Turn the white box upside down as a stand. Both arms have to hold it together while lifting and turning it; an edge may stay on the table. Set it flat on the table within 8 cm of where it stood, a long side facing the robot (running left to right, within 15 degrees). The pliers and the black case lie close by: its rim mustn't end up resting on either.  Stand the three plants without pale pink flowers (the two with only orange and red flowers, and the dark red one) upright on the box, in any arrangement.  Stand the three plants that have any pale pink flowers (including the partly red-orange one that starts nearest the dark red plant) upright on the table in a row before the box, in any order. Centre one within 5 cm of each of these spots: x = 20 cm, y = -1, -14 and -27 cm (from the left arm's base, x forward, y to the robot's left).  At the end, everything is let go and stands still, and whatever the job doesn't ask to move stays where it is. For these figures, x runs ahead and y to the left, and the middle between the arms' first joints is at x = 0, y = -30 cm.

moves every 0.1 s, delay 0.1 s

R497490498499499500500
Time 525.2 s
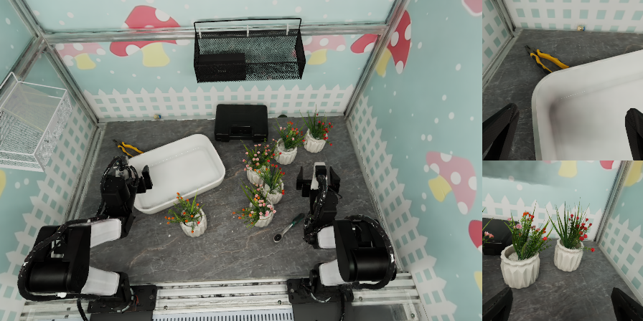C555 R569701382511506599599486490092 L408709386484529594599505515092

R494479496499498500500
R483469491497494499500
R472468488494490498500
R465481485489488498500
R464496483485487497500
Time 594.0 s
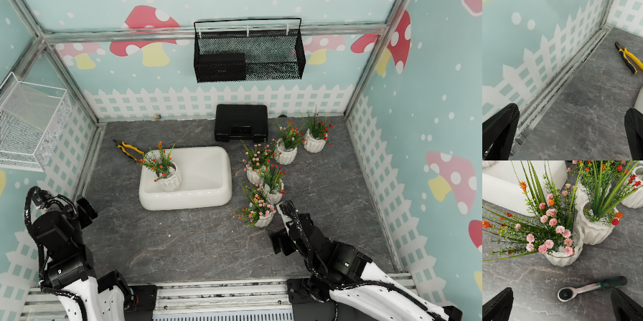C555 R533703332463562569588500547091 L377683338444537574580502560091

hold
R495506510
R490513520
R485519528
R478515531503498503500
R474509533505496505500
R473505535507496507500
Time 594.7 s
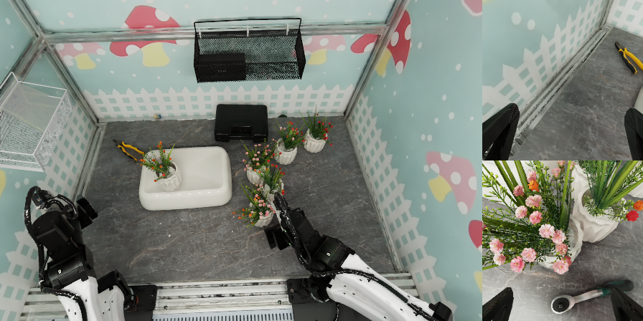C555 R531713338469568566589497545091 L377683338444537574580502560091

R478497527508497507500
R479495525508497508500
R481494524508498507500
R483497525507499506500
R487498518505499505500
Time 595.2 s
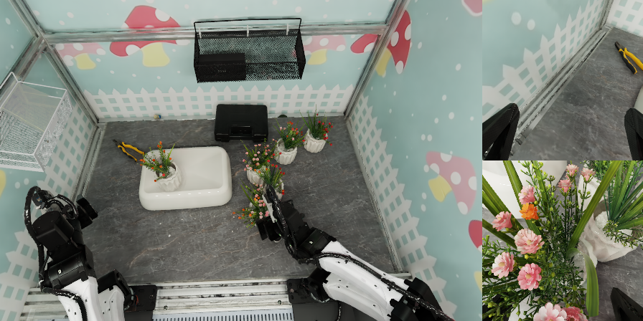C555 R525718347466566567588498547091 L377683338444537574580502560091

R489496516505499505500
R489492515506499505500
R490495515505499504500
R491496513504499504500
R492495513504500504500
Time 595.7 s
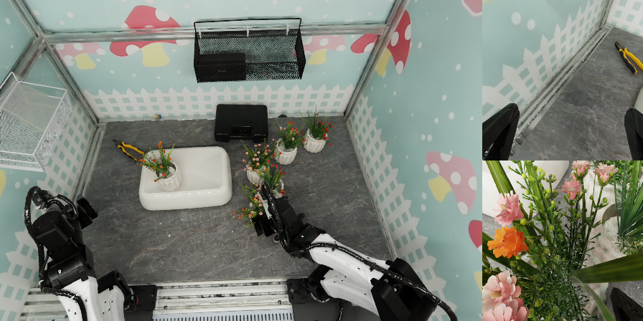C555 R522722351465566566588498548091 L377683338444537574580502560091

R492495512504500504500
R492496511504500503500
R493495511504500503500
R495493509504500503500
R496492507504500503500
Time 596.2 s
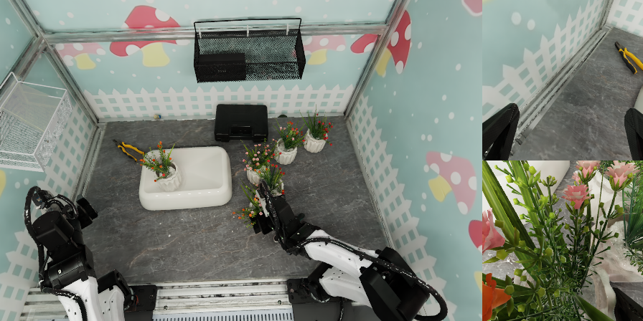C555 R521724354465566567588499548091 L377683338444537574580502560091

R497491506503500503500
R497492505503500503500
R497493504502500503500
R497493504503500503500
R497494504502500502500
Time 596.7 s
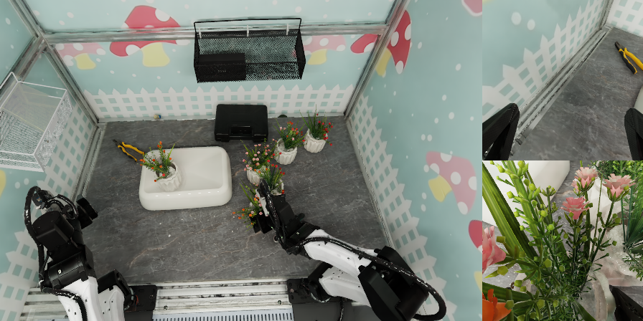C555 R520723354464564568588499548091 L377683338444537574580502560091

R498495503
R499497502
R499498501
R499498501
R499498501
R499498501
R499498501
R499498501
R499498501
R499498501
hold
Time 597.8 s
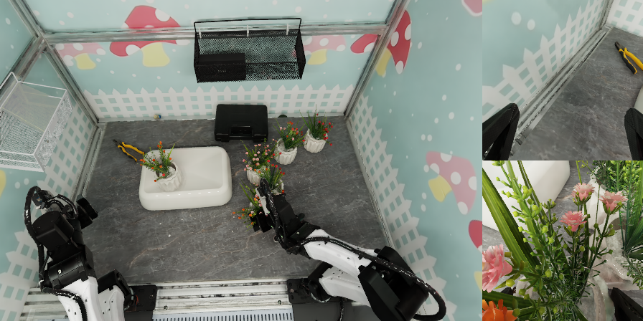C555 R520722355463563568588500548091 L377683338444537574580502560091

hold
hold
hold
hold
R501501499500500500472
R501501499500500500472
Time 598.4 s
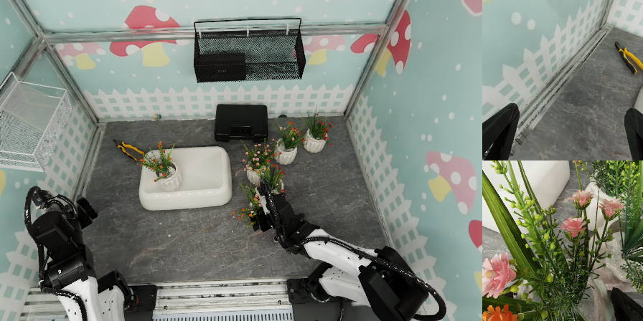C555 R520721355463563569588500548089 L377683338444537574580502560091

R501501499500500500478
R501501499500500500478
R501501499500500500478
R498489498500499500490
R495476496500498500490
R489471494500496500490
R482467495502494501490
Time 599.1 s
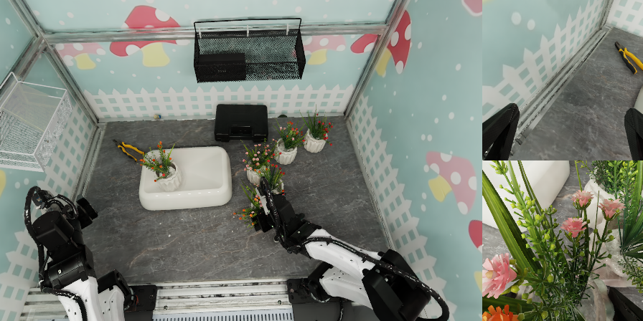C555 R520720354463564567588500548086 L377683338444537574580502560091

R472471493502492502490
R466477490502490501490
R460481490502490501490
R458483493502491502490
R458484496503492502490
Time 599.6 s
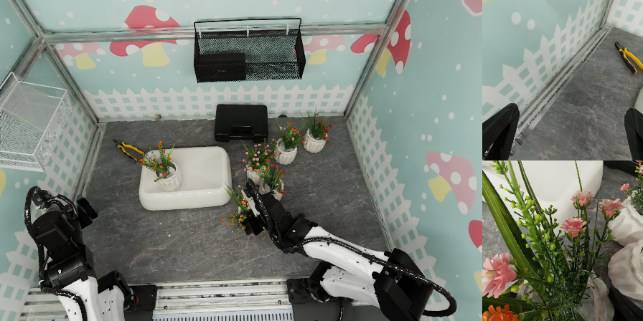C555 R508713348454566560579499561086 L377683338444537574580502560091

R457483498503493503490
R455482499504493504490
R454481500505494505490
R452481501505494506490
R451480502505494507490
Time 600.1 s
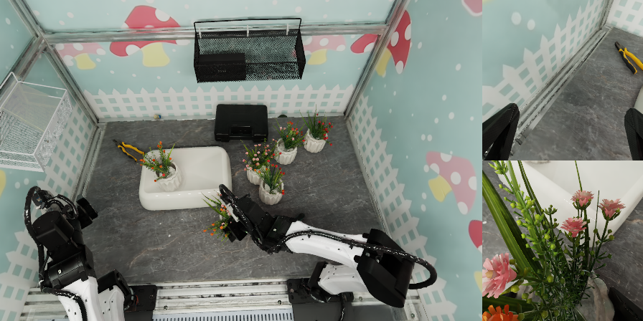C555 R492714342448569551569498573086 L377683338444537574580502560091

R449479503505494508490
R448478503505494508490
R447478502505493508490
R446478501504493508490
R446479501504493508490
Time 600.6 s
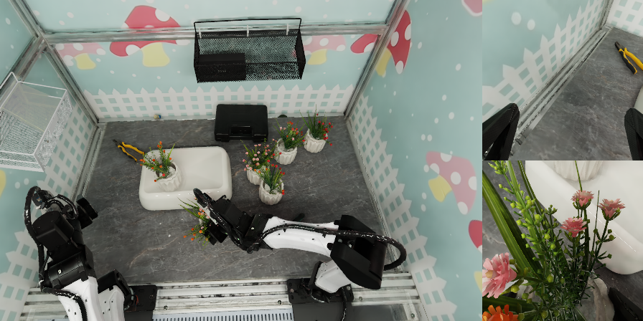C555 R476713340443568545561498579086 L377683338444537574580502560091

R446481500504492507490
R446482499504491507490
R446482498503491507490
R446482498503491507490
R446482498503491506490
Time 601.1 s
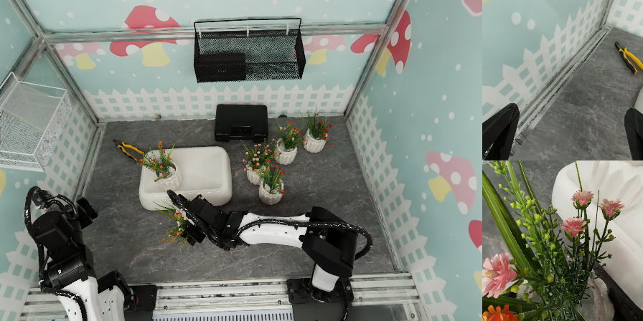C555 R456712338437567539552499585086 L377683338444537574580502560091

R447485497503490505490
R448487496502490504490
R450490495502490504490
R451492495502491503490
R451493495502491503490
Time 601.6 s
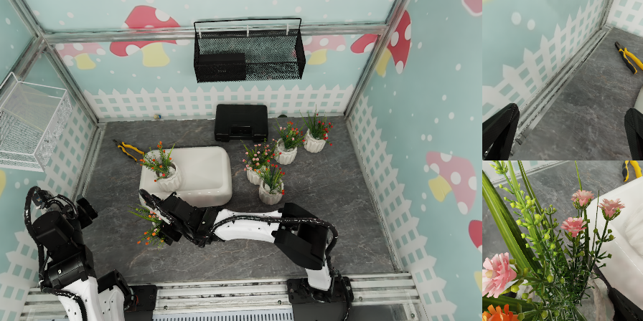C555 R439710337432565533544500590086 L377683338444537574580502560091

R451494495501491503490
R451496496501491503490
R452498496501491503490
R466497496501493502490
R471500495501494502490
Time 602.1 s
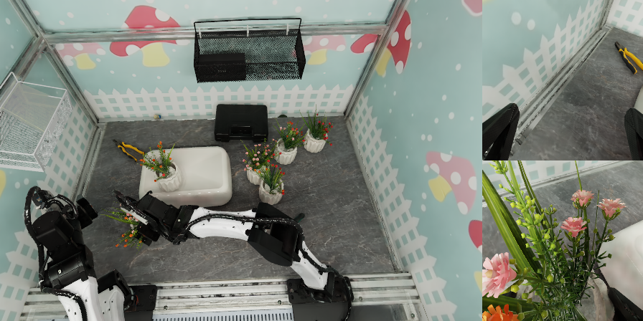C555 R421712336429565527536500593086 L377683338444537574580502560091

R474502495501494502490
R475500497502495503490
R479502497502496503490
R483503496502496503490
R485503497502497504490
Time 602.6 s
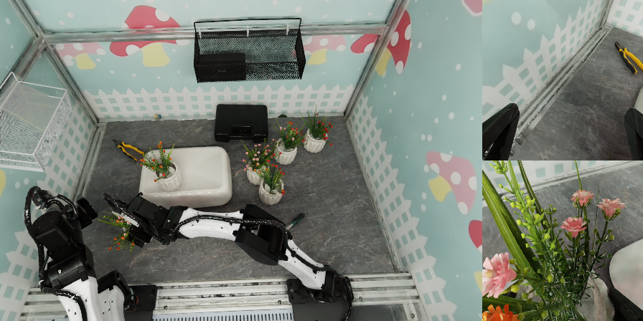C555 R415717336429566524532500595086 L377683338444537574580502560091

R487502498502497504490
R487499498502498505490
R487497499502498506490
R487497499502498507490
R488499498502498507490
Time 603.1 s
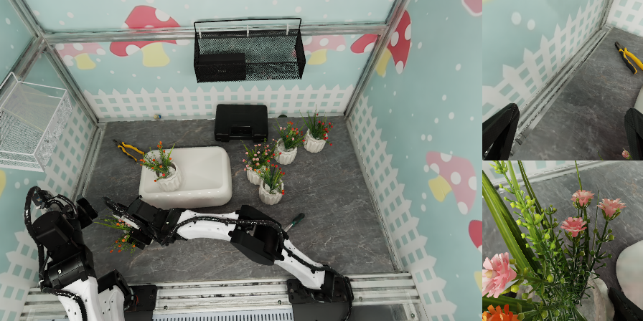C555 R414721335430568523531499595086 L377683338444537574580502560091

R489502498502498506490
R491503498502498505490
R492502498501498504490
R493501497501498503490
R493501497501498503490
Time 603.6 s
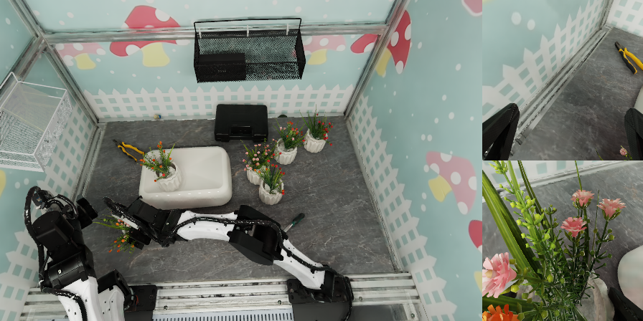C555 R413721336428566524531500595086 L377683338444537574580502560091

R493501497501498503490
R493501497501498503490
R494501497501499503490
R496500498
R498500498
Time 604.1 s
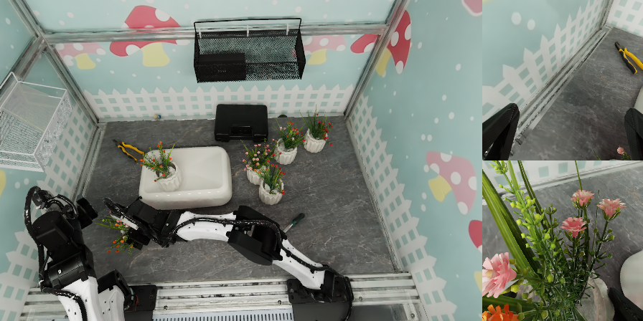C555 R411721335427564523530500595086 L377683338444537574580502560091

hold
hold
hold
hold
R501500501500500499514
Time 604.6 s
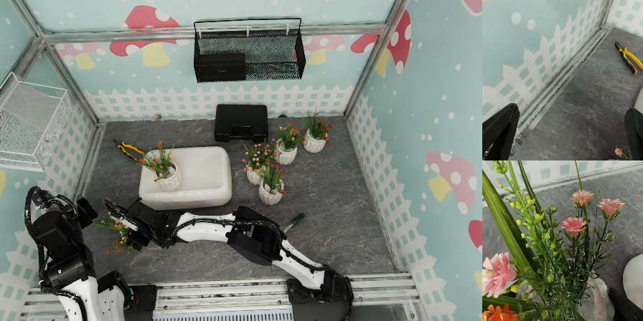C555 R411721335426563523530500596086 L377683338444537574580502560091

R501500501500500499506
R501500501500500499506
R502502500
R503503500
R503503500
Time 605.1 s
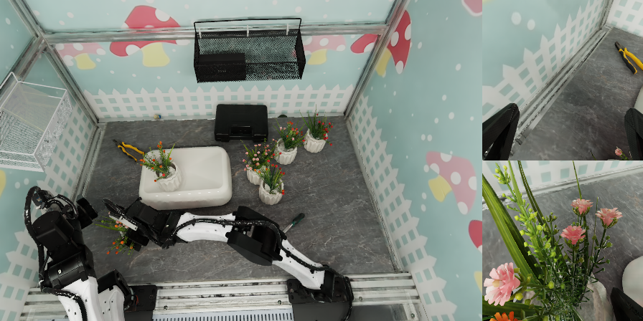C555 R410721335425562523529500596091 L377683338444537574580502560091

R516492496499502498500
R529480492499503498500
R541475490499505499500
R542465490500507501500
R541465493501510503500
R541474495501512503500
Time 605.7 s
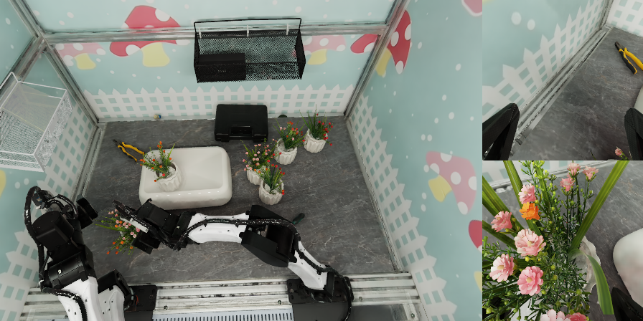C555 R422717332428565524531499595091 L377683338444537574580502560091

R543483497501513502500
R544486499500514502500
R544485501501514503500
R544484503501515504500
R544484504501515504500
